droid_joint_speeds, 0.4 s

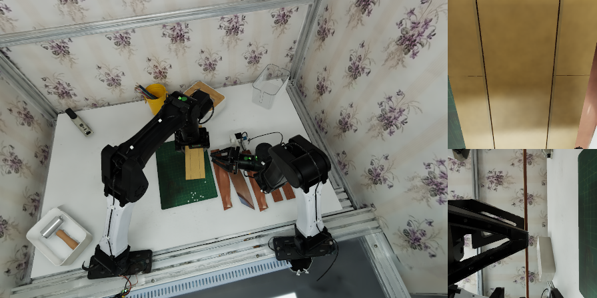R joints 22 119 32 86 -53 91, 313 -29 120, 26 97 -2, -2 -1 -100, 28. L joints -37 130 125 -85 0 -37, 347 42 130, 0 1 -100, 1 -100 -1, 66. Camera -96 -36 877, 50 -3 -86, -9 -100 -1

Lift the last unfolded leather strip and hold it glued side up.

[0.20, 0.06, 0.11, -0.04, 0.19, 0.01, 0.69, 0.00, 0.00, 0.02, -0.02, 0.00, 0.00, 0.30]
